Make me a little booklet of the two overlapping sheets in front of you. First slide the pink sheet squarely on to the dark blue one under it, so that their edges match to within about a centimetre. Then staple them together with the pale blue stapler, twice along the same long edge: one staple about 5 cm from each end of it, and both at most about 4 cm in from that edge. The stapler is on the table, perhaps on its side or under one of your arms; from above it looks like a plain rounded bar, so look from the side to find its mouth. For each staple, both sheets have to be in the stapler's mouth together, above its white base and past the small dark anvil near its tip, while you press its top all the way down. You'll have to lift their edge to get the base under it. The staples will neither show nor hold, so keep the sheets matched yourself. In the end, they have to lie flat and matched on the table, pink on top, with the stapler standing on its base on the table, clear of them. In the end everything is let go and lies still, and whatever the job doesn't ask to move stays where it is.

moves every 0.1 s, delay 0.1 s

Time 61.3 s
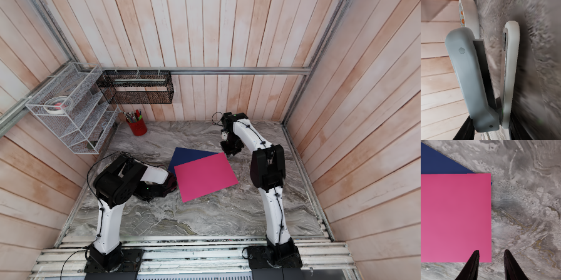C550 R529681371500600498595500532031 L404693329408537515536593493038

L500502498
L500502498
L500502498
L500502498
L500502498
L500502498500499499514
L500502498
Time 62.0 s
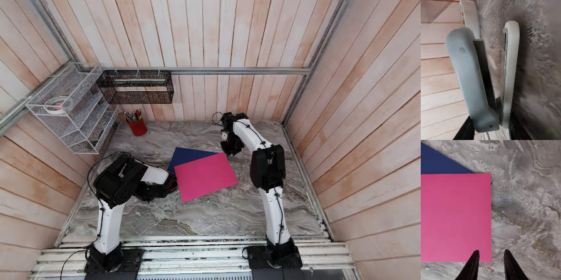C550 R529681371500600498595500532031 L404693329408536516536593493038

L500502499
L500505499501498497492
L500505499501498497492
L500504499500498498495
hold
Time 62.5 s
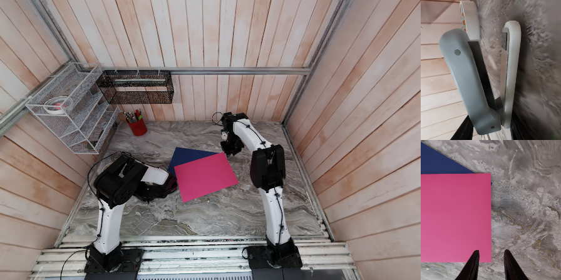C550 R529681371500600498595500532031 L404693329408536517535593493041

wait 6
L505501499
L508501498
L511500498
L513500497
L513500498
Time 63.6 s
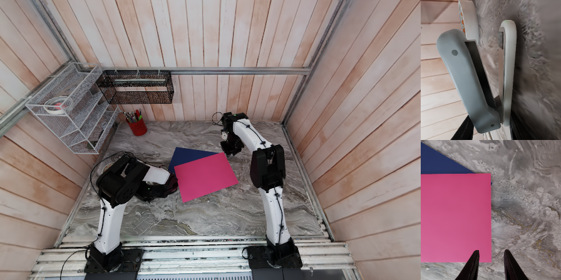C550 R529681371500600498595500532031 L405693329408536515535593491041

L512500498503499498500
L511500499503499499500
L511499499503500499500
L511499500503500499500
L508499500504500500500
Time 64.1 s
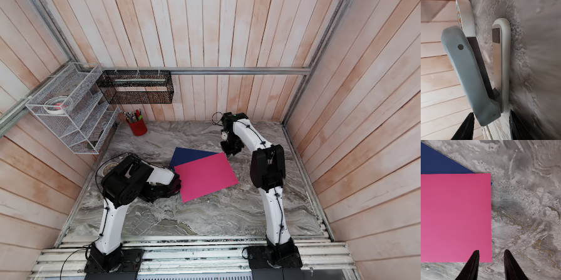C550 R529681371500600498595500532031 L409693328408537514536593491041

L506499501504500500500
L503499502504501500500
L503499503503501500500
L503499503503502501500
L503499503503502500500
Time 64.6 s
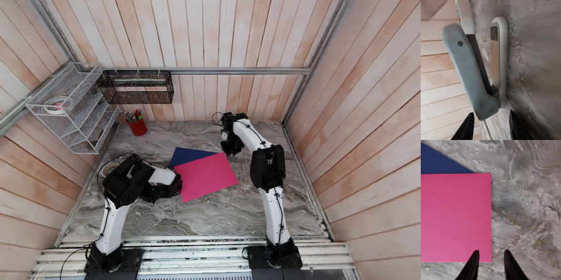C550 R529681371501600498595500532031 L410693327408538513537593492041

L502499503503502501500
L501499503
L500499503
L500499502
L500499502
